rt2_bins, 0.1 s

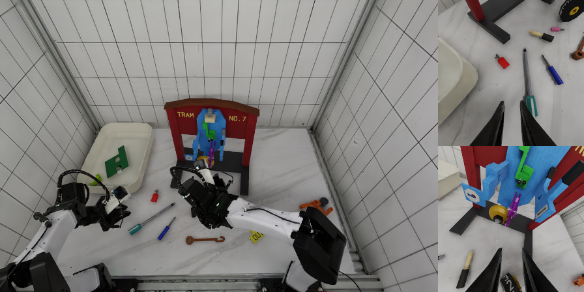R 319 -42 181, 89 -6 -45, 11 -94 33, 29. L 241 278 84, 43 -53 -73, -79 -61 -3, 24. Camera -120 -62 880, 64 0 -76, 0 -100 0

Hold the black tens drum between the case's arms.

0 126 126 128 120 133 134 172 119 131 123 129 129 130 188
